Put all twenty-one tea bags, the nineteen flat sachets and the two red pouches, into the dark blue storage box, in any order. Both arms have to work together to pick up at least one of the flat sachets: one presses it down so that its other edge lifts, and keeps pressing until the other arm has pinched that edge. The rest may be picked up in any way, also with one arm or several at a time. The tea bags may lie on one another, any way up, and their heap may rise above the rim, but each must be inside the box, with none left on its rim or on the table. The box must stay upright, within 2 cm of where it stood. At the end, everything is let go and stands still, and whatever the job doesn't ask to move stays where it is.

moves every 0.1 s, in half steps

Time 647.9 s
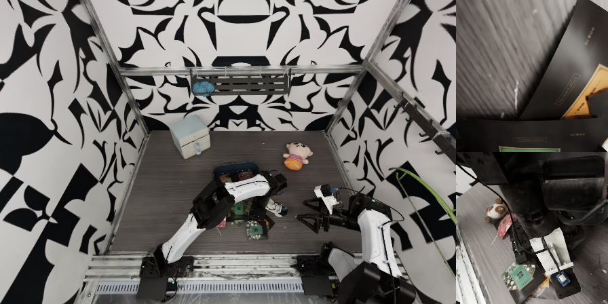C551 R565673321417538540554538575087 L533720337496600493464492407076

L501442488493500502500
L503402492494502501500
L512370501
L503344517501494488500
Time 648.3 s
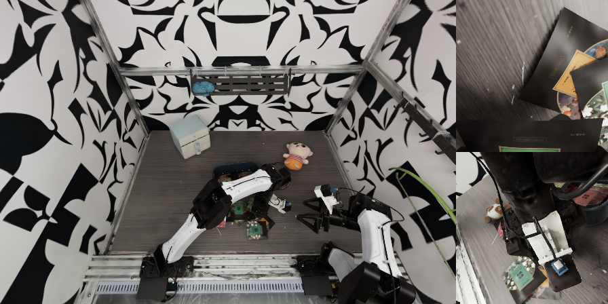C551 R565673321417538540554538575087 L535710337496600493464492407077

L489332529506488485500
L465368581510476475500
L451396635516466467500
L442432678521460461500
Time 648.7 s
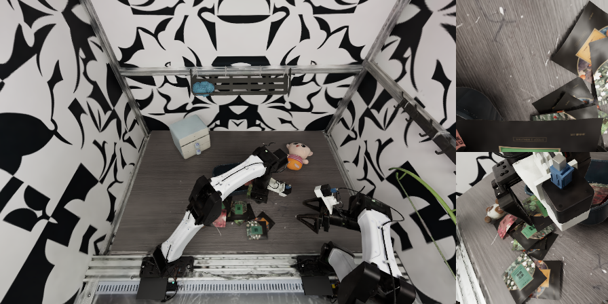C551 R565673321417538540554538575087 L534693346505600497471498404077

L453446696527462453500
L479478658524476460500
L500506616517490470500
L514538565509500481500
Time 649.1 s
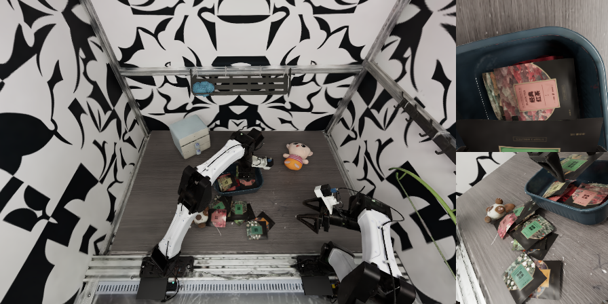C551 R565673321417538540554538575087 L522693374518598508495509401077

L525574530501506491500
L520576517499506494500
L517560515502506494500
L519522519507504490500
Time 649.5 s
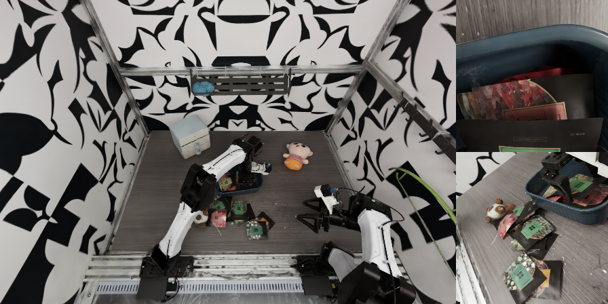C551 R565673321417538540554538575087 L523707375516599504494505400077

L519496519508504489500
L519484519508504489500
L515484513507504490500
L512484511504504491500
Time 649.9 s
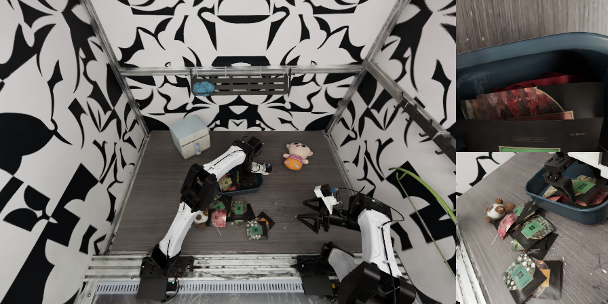C551 R565673321417538540554538575087 L524708376518598506494507400077

L510484510504504491500
L509484509505504494500
L508486506504502495500
L504486505
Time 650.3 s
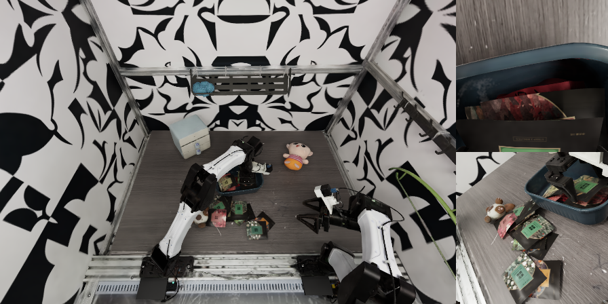C551 R565673321417538540554538575087 L525708376520598506492508401077

L502486504
L502488504
L502488504
L502488504
L502488504
L502488504
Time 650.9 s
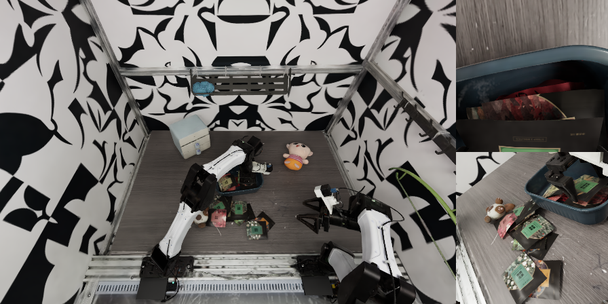C551 R565673321417538540554538575087 L525707377521598506492508401077

L502490501
L502492501
L500494500
L500496500
